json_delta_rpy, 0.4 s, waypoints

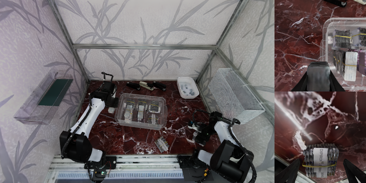R 156 -375 43, 7 6 -100, 79 -61 2, 93. L 337 236 186, 43 -6 -90, -13 -99 0, 37. Camera -120 76 883, 63 -1 -77, -1 -100 1

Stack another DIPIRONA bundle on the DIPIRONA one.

{"right": {"position": {"x": -1.3, "y": 2.0, "z": -23.1}, "rotation": {"roll": 0.3, "pitch": 0.6, "yaw": 0.0}}, "left": {"rotation": {"roll": 0.0, "pitch": -0.1, "yaw": 0.0}, "grip": 0.25}}
